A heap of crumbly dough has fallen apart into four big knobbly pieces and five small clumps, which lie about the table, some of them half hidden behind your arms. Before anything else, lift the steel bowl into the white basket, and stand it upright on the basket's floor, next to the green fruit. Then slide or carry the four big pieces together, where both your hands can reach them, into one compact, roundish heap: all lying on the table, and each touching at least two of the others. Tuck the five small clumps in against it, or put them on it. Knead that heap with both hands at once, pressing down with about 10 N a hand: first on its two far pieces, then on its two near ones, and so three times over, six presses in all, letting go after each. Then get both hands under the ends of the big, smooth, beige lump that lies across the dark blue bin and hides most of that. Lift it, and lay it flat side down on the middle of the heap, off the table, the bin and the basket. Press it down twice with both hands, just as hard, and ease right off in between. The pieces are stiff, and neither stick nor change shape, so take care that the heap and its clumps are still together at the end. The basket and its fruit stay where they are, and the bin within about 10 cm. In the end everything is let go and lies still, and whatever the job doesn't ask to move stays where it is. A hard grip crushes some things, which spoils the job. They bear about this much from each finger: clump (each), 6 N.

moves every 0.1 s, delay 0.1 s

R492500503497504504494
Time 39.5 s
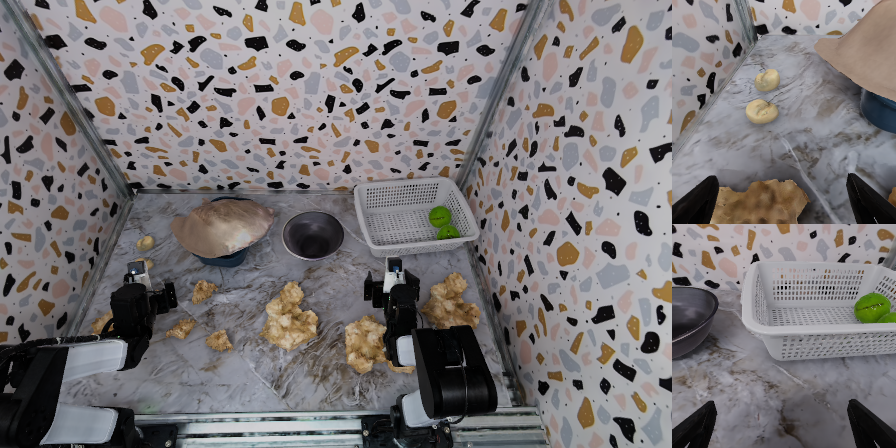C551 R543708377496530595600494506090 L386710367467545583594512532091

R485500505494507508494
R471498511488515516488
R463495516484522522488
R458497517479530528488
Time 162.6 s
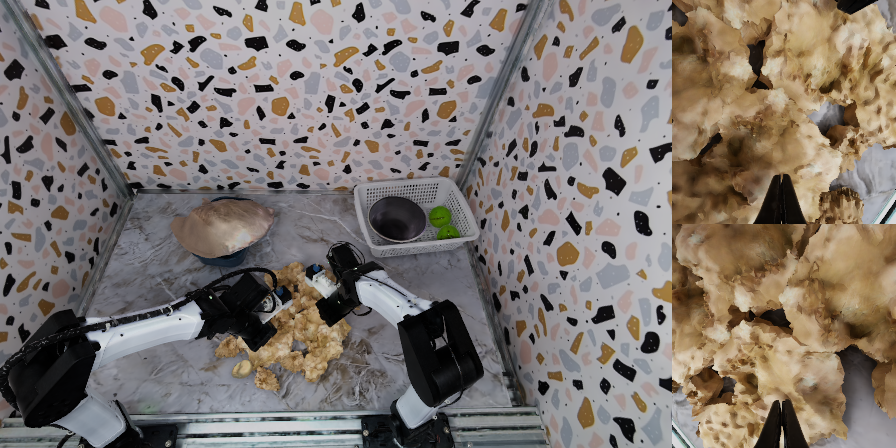C551 R501716348458590505567528569000 L471715336537591517567486427000

L501498501
R501502499
R501502499
R501502499
R501502499
R501502499
R501502499
R501502499
R501502499
R501502499
R501502499 L492493505499499498540
R501502499 L483487511498497496540
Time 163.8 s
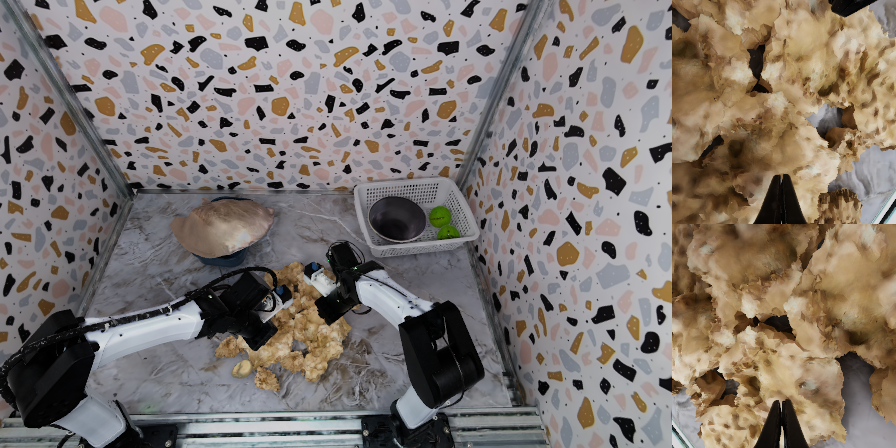C551 R500716349457590505566528570000 L471714337538591517567486427015

R495496509497504504540 L466474521496493492529
R490491519495508509540 L453466527494491490505
R478480541492515518540 L442463528491489487500
R470472557488522525540 L438465526488490484500
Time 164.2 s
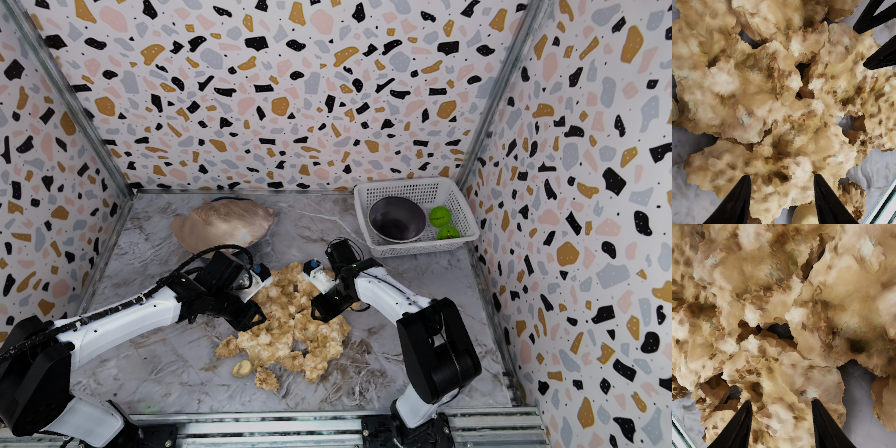C551 R498714353452588504567534566047 L457702350546586522575476438044

R462467570486527532538 L434476520485490481500
R457466574484529536518 L433485515484489479500
R455468576482530539500 L432499509482488475500
R454469579482531540500 L433511507481488472500
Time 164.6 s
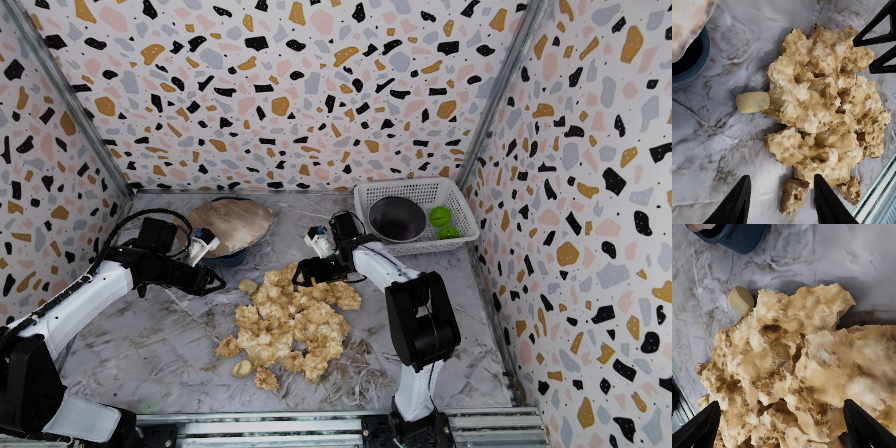C551 R486706375430571511568561541084 L430693362557578527580456459044

R454477583482531542500 L435525506480487470500
R454482586483532543500 L439530507482486469500
R458496584485530541500 L445529518484486468500
R462504579487529538500 L449526530487485468500
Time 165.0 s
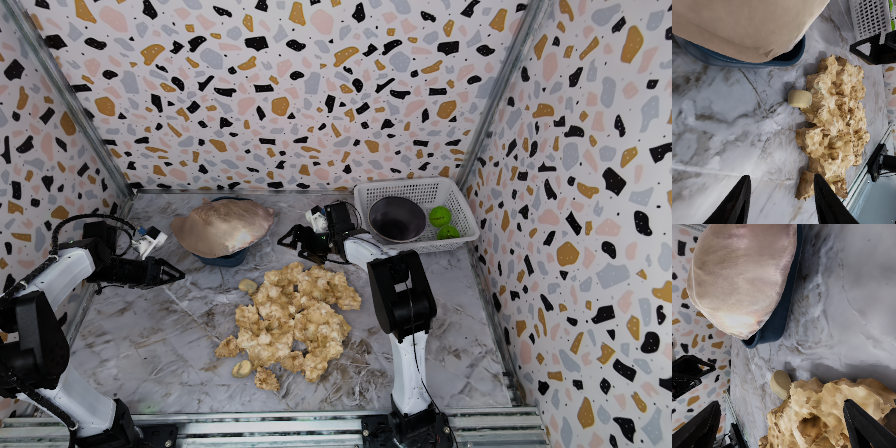C551 R472708399415546525549587506084 L403702369570566529571431487044

R471501564492523531500 L457522547490485470500
R477495550496518525500 L464520555490486472500
R486483533501512518500 L473516563490487473500
R494478524504509512500 L477514569490487474500
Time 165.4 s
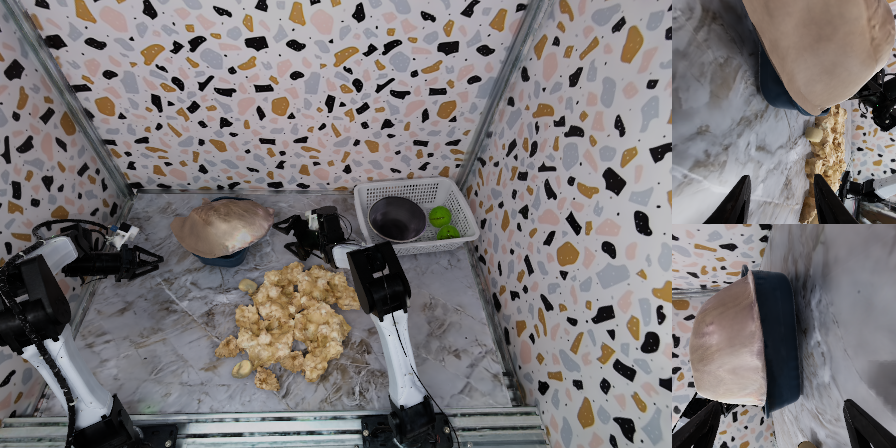C551 R464715413412530537527595487084 L385709389577551539555416501044

R499481516505506507500 L484514566489488476500
R500487512504505505500 L488514565489489477500
R500490510504504503500 L493514550489491480500
R500492509504503503500 L499515537490494483500
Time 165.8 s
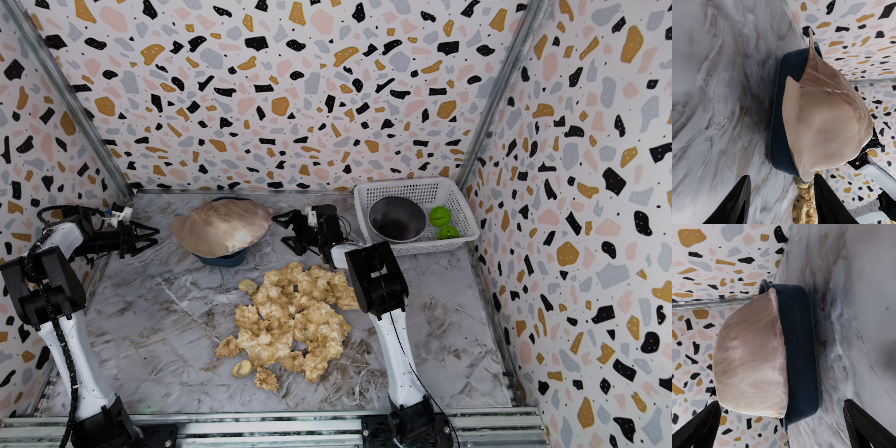C551 R464711415412525540522597488084 L375711412579540548540409510044

R500495508503502502500 L506515517491497487500
R500498505 L507515506492499490500
R501502502 L508516498493500492500
R501504500 L508516497494501493500
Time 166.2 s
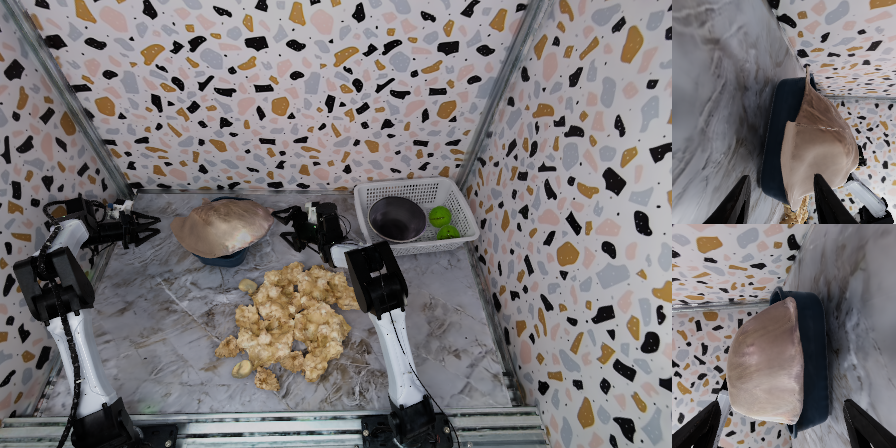C551 R463709417412522542519598491084 L375710417579536549534407515044

R501504500 L508517497495502494500
R501504500 L508517496495502494500
R501503499 L507516496496502495500
L506511496496501496500
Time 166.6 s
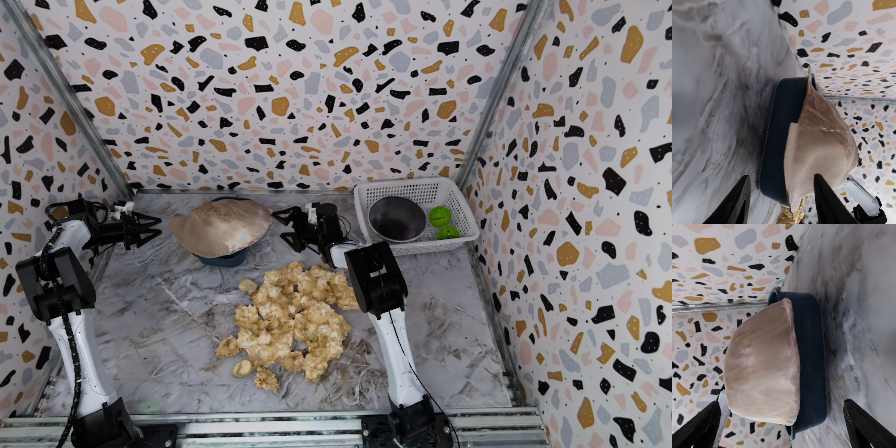C551 R463710417412522542520598490084 L376713417581535548530406517044

L504505497
L502501498
L501502498
L500502499
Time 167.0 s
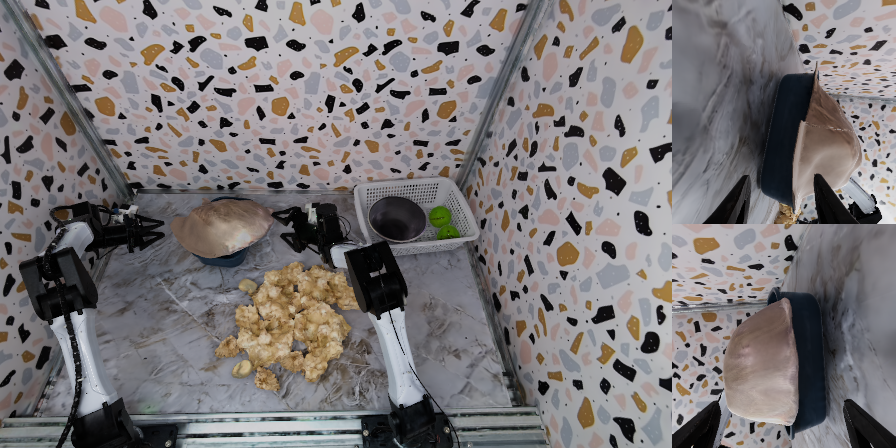C551 R463710417412522542520598490084 L377714417582534547529406518044

hold
hold
hold
R492500504 L507500504
R484500507 L515500509
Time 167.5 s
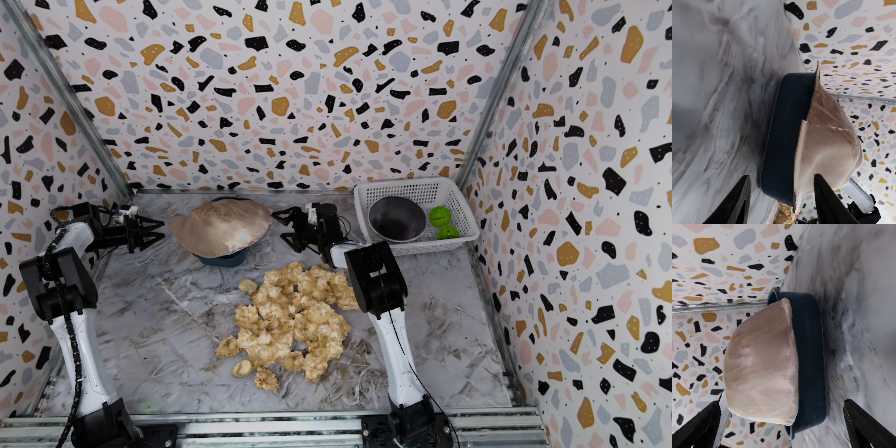C551 R463710417412522542520598490084 L377715417582534547528406519044

R475499512 L523499514
R469501512 L526493519503500502500
R469504510 L523488521505499503500
R473506510497500499500 L520485522505499504500
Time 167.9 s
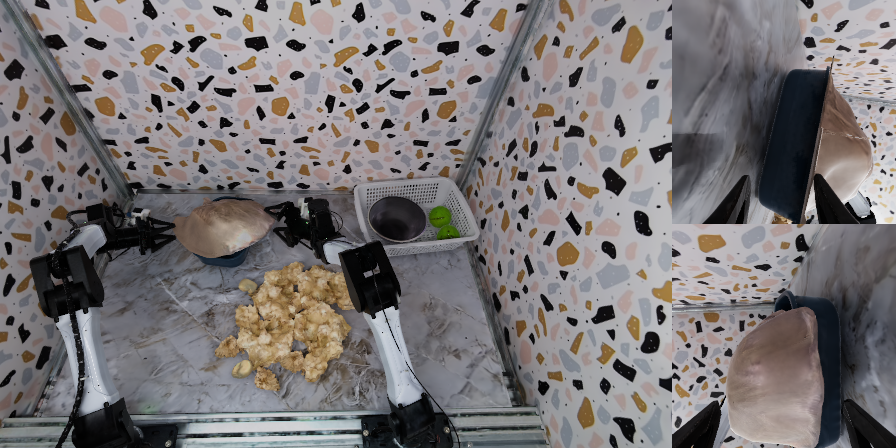C551 R455708421412520542519598494084 L384718419583532545525406522044

R484507507496501499500 L517486518505499505500
R493507504496501499500 L514486514504500506500
R498503502498501500495 L512484510505501505495
R498497502500501501495 L510482508505501504495
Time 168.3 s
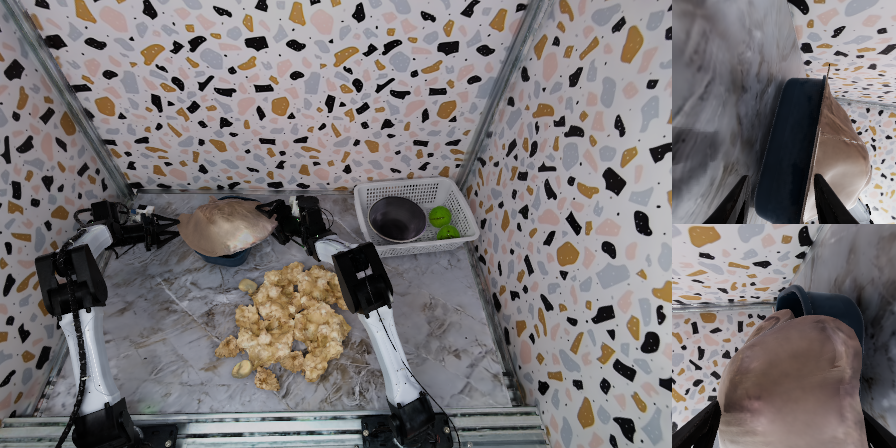C551 R451709422412521542520598492083 L386718422583532546525405521043

R497493502501500501492 L510480507505501504492
R496489502502500502492 L510480507506502504492
R493471502507499505492 L512471508509503503492
R491455501512498507492 L515463508511504502492
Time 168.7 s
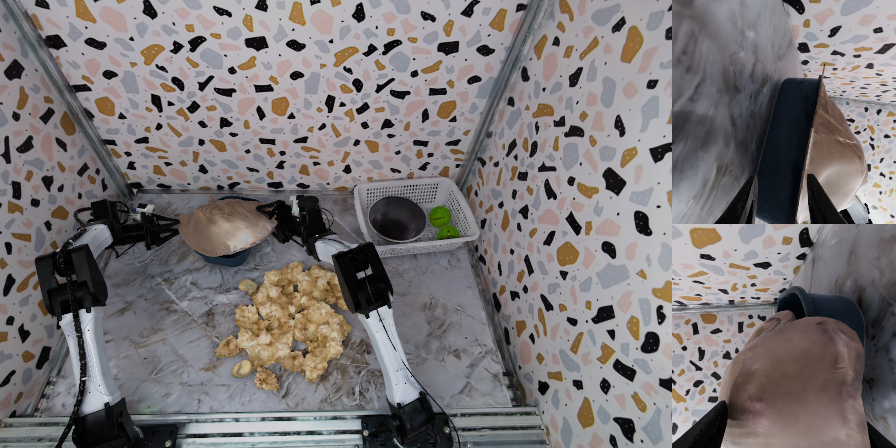C551 R451708422412520542519598493072 L386717422583531546524405520032

R489433499515497509492 L517447507513505501492
R488410498519496511492 L519432506515507501492
R489394497519496511492 L516419504514506501492
R491380496519496510492 L506412503513503502492
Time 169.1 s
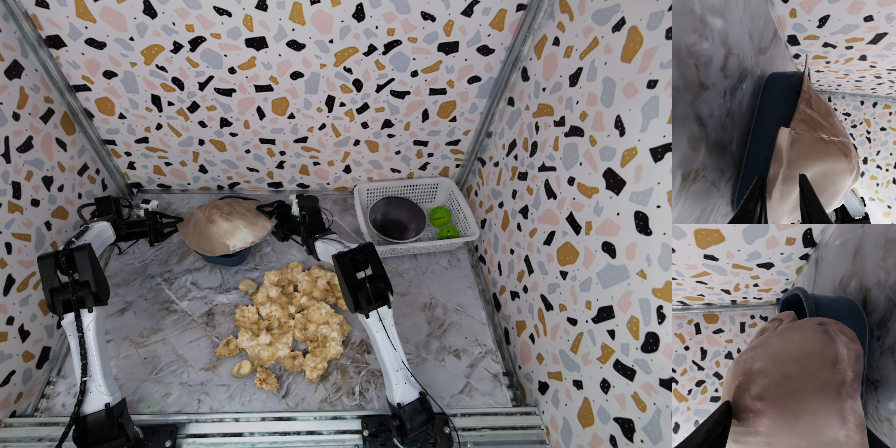C551 R451707423412520543518598493067 L390712423585530544524405518020

R501378485519496509492 L513411491513503501492
R510376475521496510495 L523406483516504502492
R526389460523496510492 L538414469518504502492
R538408452524496510495 L549427462519504503506
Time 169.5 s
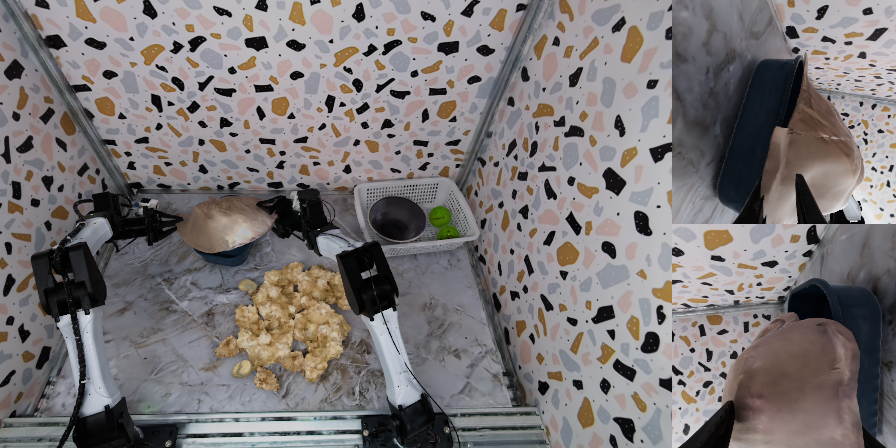C551 R455697418412523542520597488064 L394705416585532543524406523017

R544426447524495509495 L556443459520504503500
R544440447525494508495 L556450462522504504500
R543443449526494507495 L556452465524504503500
R543441451528494507500 L554449467527504503500
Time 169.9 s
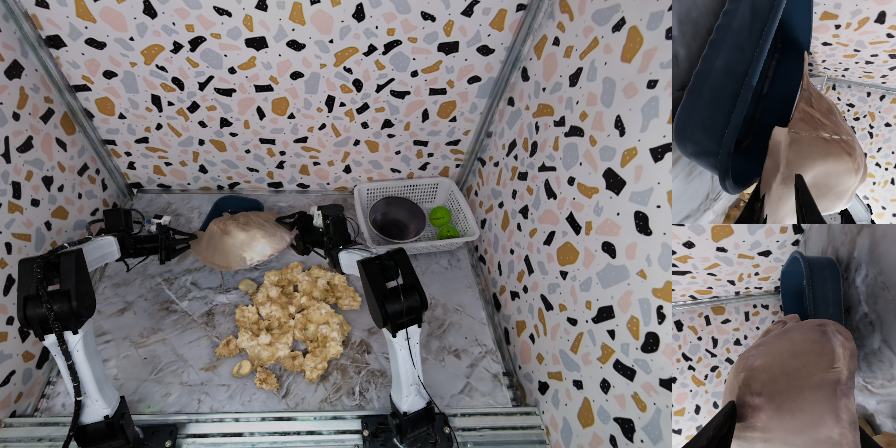C551 R472699399413525541519596482061 L412707397585536540525408529017

R543439452530494506506 L553444469529503502500
R543441453531494506500 L553442470530503502500
R543445452530493505500 L553442471530503500500
R543451451529493504500 L554444471529502499500
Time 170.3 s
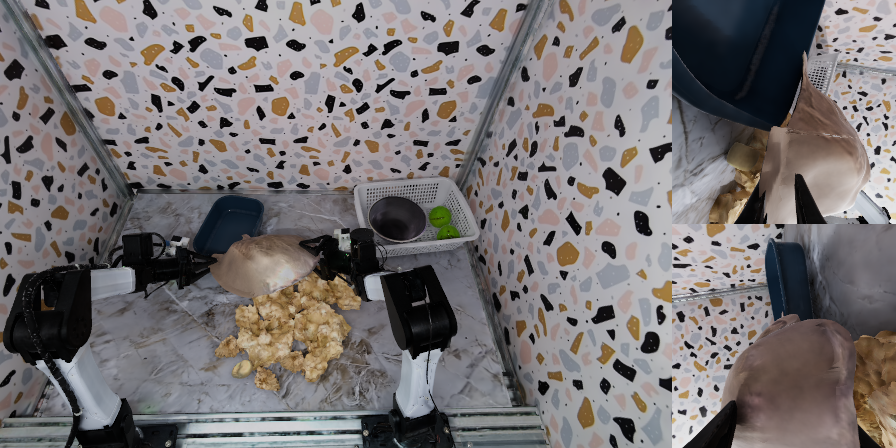C551 R489700382413525542518596481061 L429708380584537540528408528017

R543457450527492502500 L554446471529502498500
R543462450526491502500 L555446470529501496500
R534475458526491501500 L546457479528500495500
R525489466524490501500 L538468487527499494500
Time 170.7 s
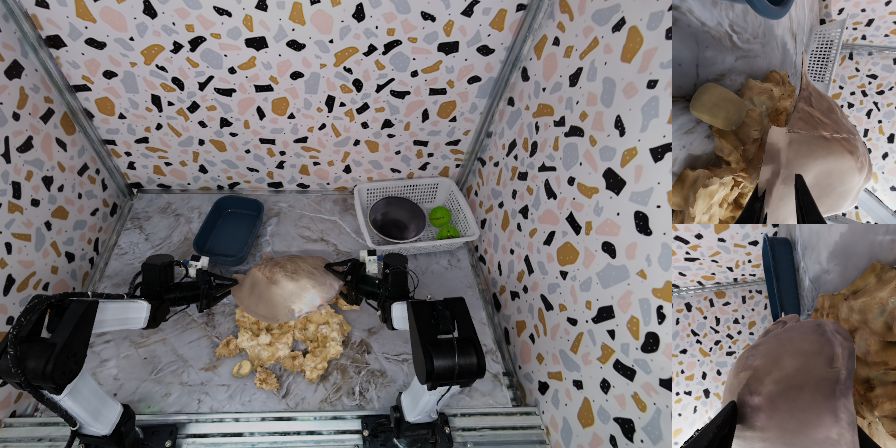C551 R506701366413523543517597483060 L446708364584537540529408524017

R511503481522491500500 L523482502526499494500
R501509492522491500500 L513489514526499494500
R496506500521492500500 L506487521525499495500
R495502501518494500500 L503484522522498496500
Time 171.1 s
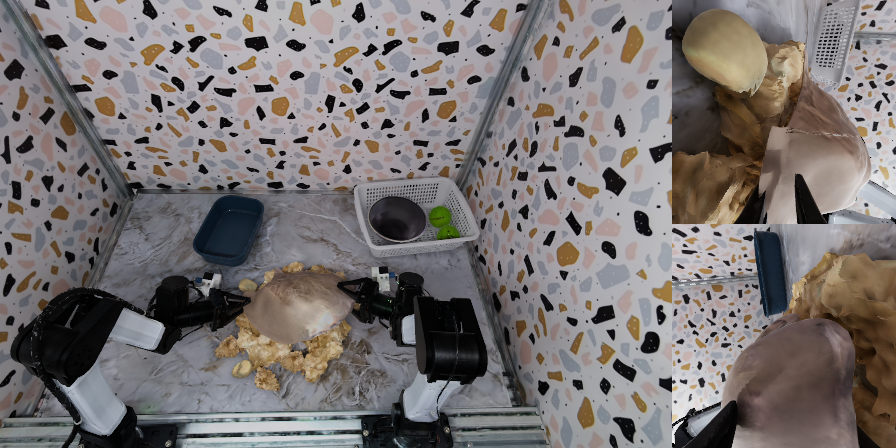C551 R511710361411520542517598490060 L451717359585534540528406521017

R495502500510497499500 L499488520516496499500
R497504498503500499500 L497493517510494501500
R498507497498501498500 L495497515505493502500
R499511497495502498500 L493503513502492504500
